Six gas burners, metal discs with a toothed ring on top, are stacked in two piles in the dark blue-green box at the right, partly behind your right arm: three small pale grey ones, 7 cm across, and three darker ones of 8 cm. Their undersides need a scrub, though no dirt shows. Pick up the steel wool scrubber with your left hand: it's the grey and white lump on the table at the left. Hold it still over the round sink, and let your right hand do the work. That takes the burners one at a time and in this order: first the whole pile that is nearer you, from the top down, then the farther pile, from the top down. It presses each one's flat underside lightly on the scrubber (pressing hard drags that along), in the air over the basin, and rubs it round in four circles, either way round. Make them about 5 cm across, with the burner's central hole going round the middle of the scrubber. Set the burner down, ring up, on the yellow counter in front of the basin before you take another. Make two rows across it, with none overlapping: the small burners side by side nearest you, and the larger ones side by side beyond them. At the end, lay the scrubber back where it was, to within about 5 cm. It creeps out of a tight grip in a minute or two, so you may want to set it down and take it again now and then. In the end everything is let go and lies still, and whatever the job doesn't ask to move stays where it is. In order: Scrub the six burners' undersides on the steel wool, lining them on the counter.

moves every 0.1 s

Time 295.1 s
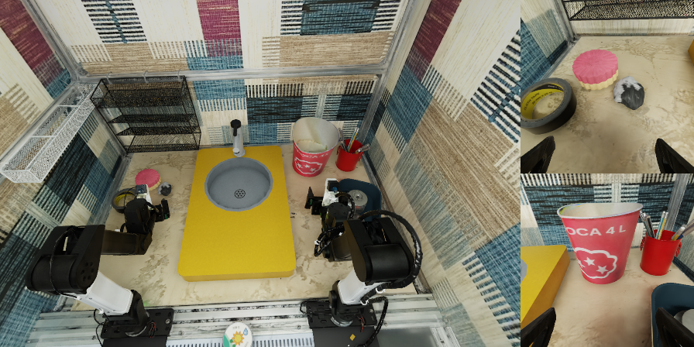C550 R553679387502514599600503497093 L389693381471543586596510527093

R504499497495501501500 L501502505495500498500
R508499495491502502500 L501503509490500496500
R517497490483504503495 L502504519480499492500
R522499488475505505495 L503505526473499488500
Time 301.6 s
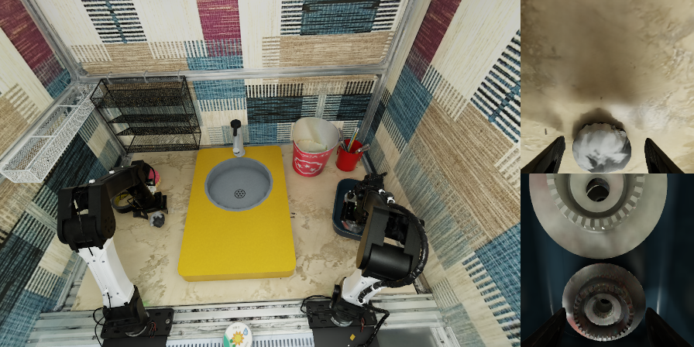C550 R583703366509596525595499468073 L393706376505600497596496527073

L502492480463502491500
L504491474464503491500
L504491472469502492500
L504490473474502493500
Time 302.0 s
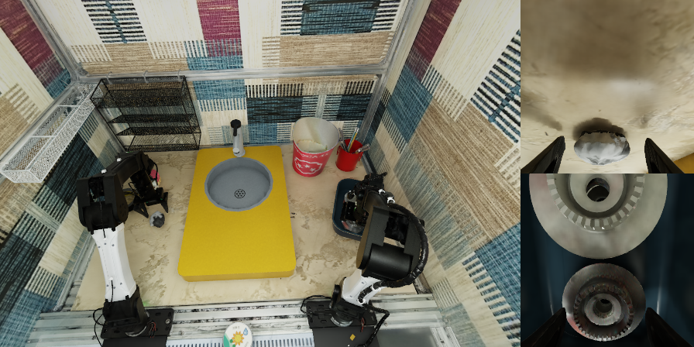C550 R583703366509596525595499468073 L393706376511595471596497527073

L503494475481501495500
L503499480487501496500
L502500483491501497500
L502500487493500498500
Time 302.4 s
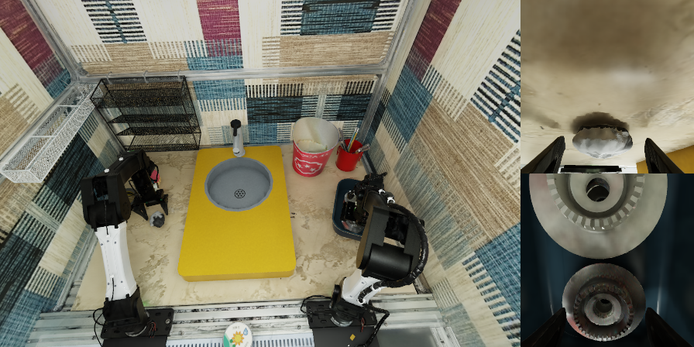C550 R583703366509596525595499468073 L393706374513592463596497526073

L501500487494500498500
L501499487494500498500
L501499487494500498500
L501499487494500498500
L501500489494500498500
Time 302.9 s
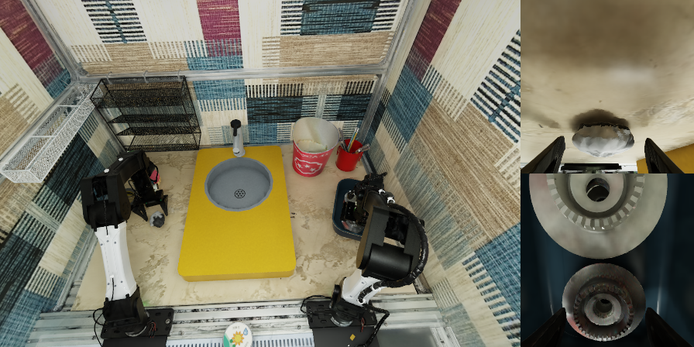C550 R583703366509596525595499468073 L393706372514591461596497527073

L501500491495500499500
L501500495
L501500498
hold
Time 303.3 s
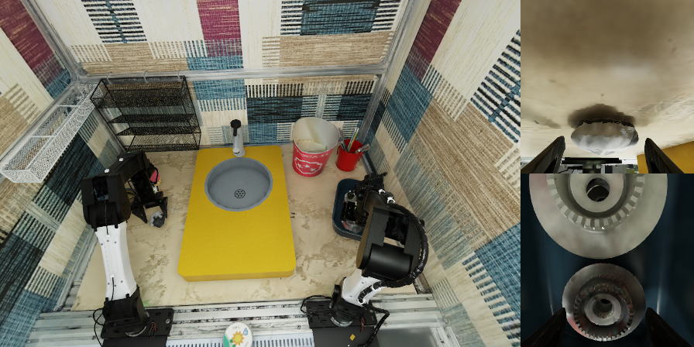C550 R583703366509596525595499468073 L393706370515589458596497527073

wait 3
L500502501
L500504501
L500504501
L500503502
L500503502
L500503502
L500502502
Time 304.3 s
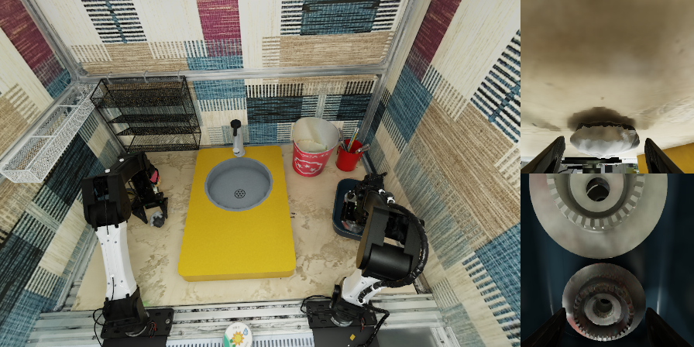C550 R583703366509596525595499468073 L393706370515589457596497527073

L500502502
L500502502
L500502502
L500501502
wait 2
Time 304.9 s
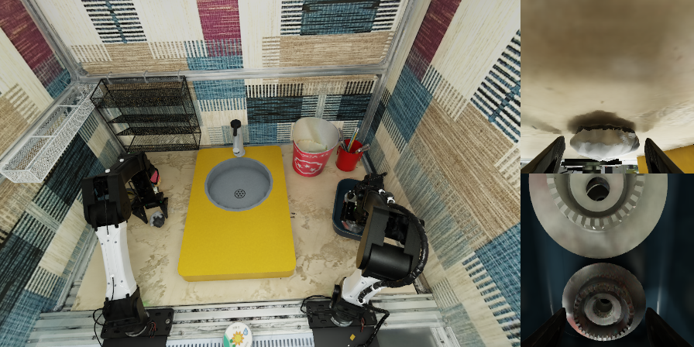C550 R583703366509596525595499468073 L393707371515589458596497527073

hold
hold
hold
L500500500501500500467
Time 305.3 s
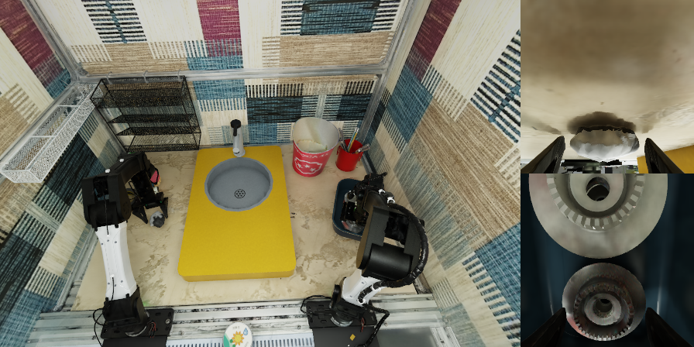C550 R583703366509596525595499468073 L393707371515589458596497527066

L499500500501500500467
L500499500501500500482
L500498502501501500495
L500498502501500500495
L499498502501500500495
L499498502501500500505
L500498502
L500497502
L500497502
L500497502
L500497502
L500490502505502498500
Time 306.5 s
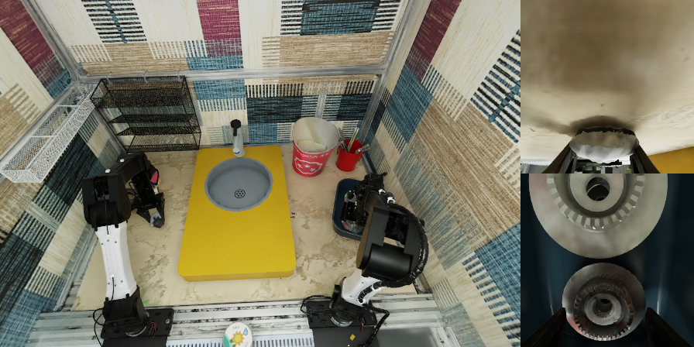C550 R583703366509596525595499468073 L393707370515589457596497527046

L500482502509504496500
L500467502518507492500
L500453501524509488500
L501446503529510485500
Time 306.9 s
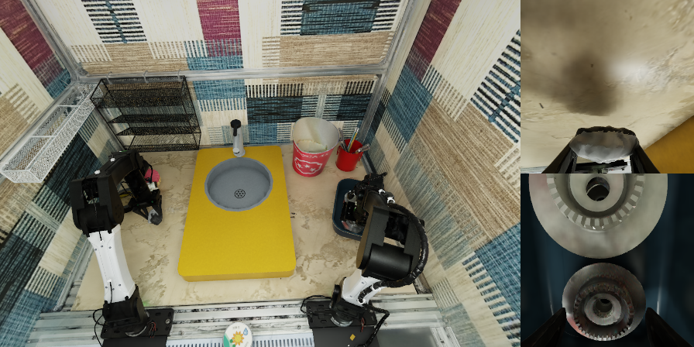C550 R583703366509596525595499468073 L394700370518593467597489520046

L504446506532512484500
L512453507532513483500
L519459508532515482500
L526464511532515481500
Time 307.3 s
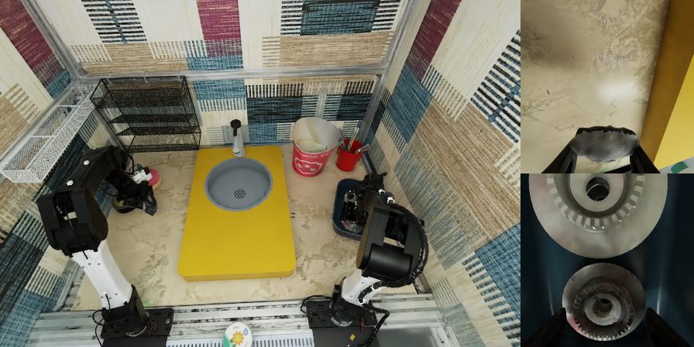C550 R583703366509596525595499468073 L395683371529596495596471503046

L530466514533515481500
L536469517534514481500
L541470519536514481500
L547473521537514481500
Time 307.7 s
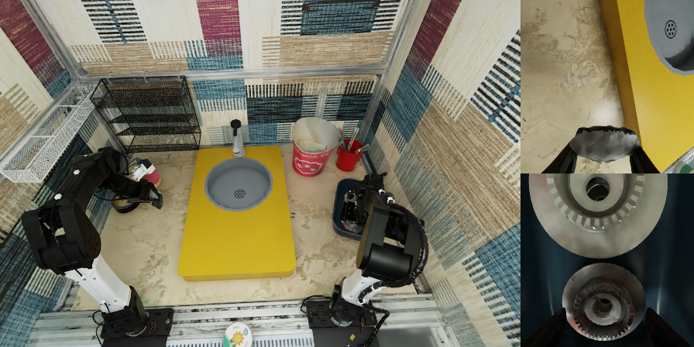C550 R583703366509596525595499468073 L404675372547586520588457478046

L553474524537515480500
L557473527539515480500
L557472529540514480500
L556470528540513480500
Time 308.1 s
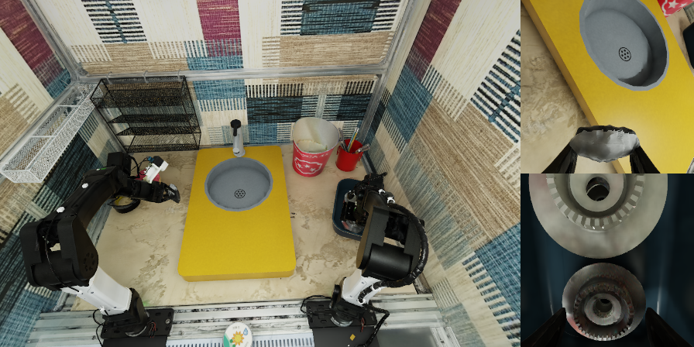C550 R583703366509596525595499468073 L421672376563569536576455453046

L556466529541513480500
L555462529542513479500
L555460528542513479500
L554457526543513479500
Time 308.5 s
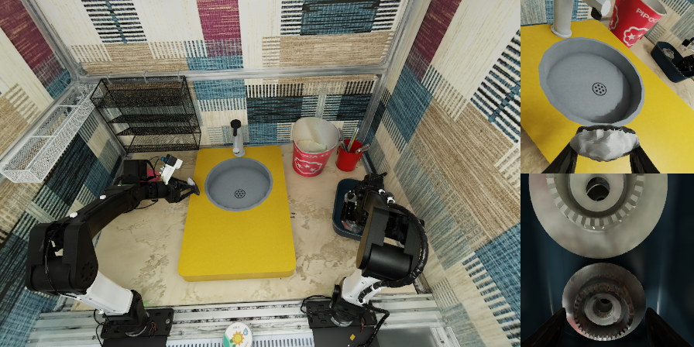C550 R583703366509596525595499468073 L438669382578544545561461431046

L554455525543513479500
L554458523543513479500
L554462520542513479500
L554462516542514478500
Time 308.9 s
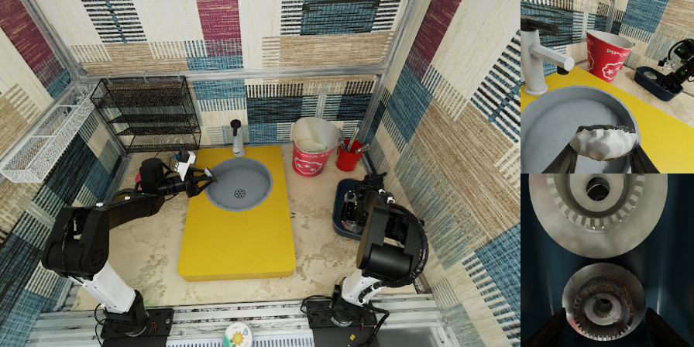C550 R583703366509596525595499468073 L454663390588516544547477415046

L554459513544514478500
L550457510543513479500
L545452508542511479500
L531453501536509482500
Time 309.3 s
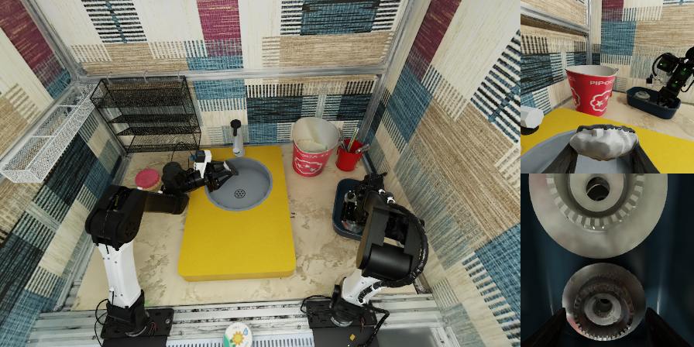C550 R583703366509596525595499468073 L471659396594490533533498406046

L519459497529506485500
L508470494520503490500
L502482494513501493500
L499491495508500496500
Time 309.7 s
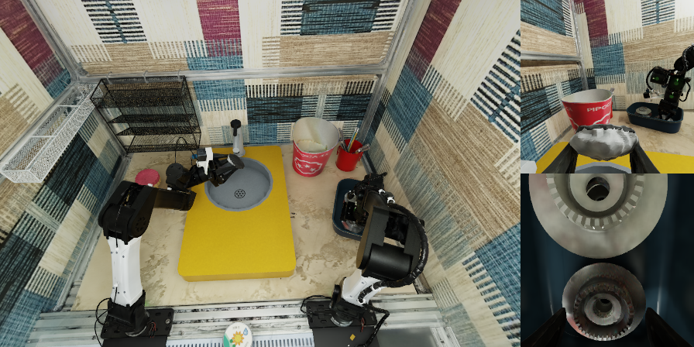C550 R583703366509596525595499468073 L474652396594477526529513405046

L499495497505500497500
L500497498504500497500
L500498498503500498500
L500499499503500498500
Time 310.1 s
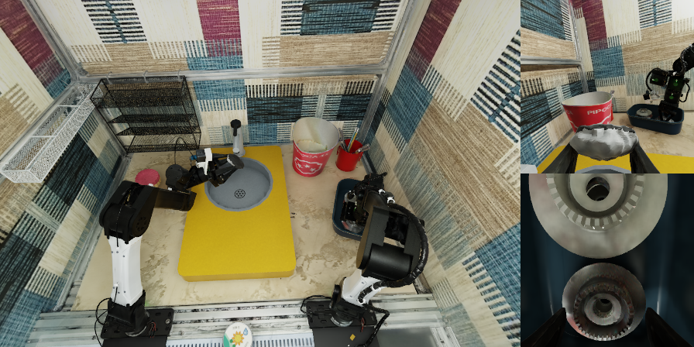C550 R583703366509596525595499468073 L474651395593475525529515406046

L500498499
L500498500
hold
hold
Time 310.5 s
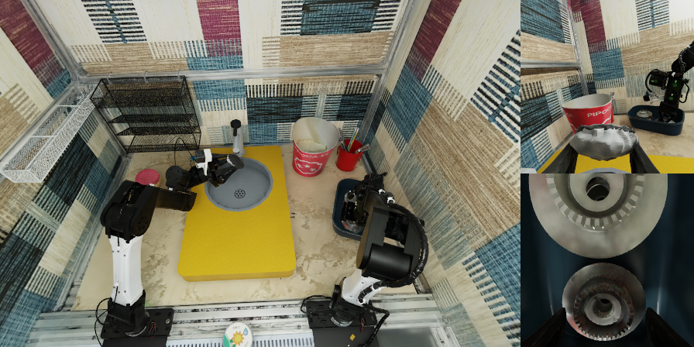C550 R583703366509596525595499468073 L474651395593474524529516406046

hold
hold
hold
R500500499500499500487
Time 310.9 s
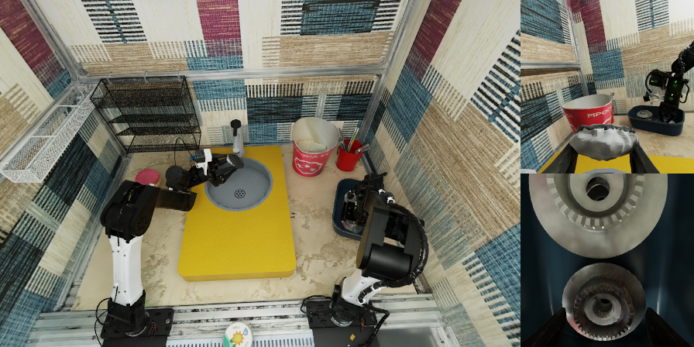C550 R583703366509596525595499468070 L474650395593473524529517406046

R500500500500499500487
R500500500500499500485
R500499500500499500492
R500499500500499500472
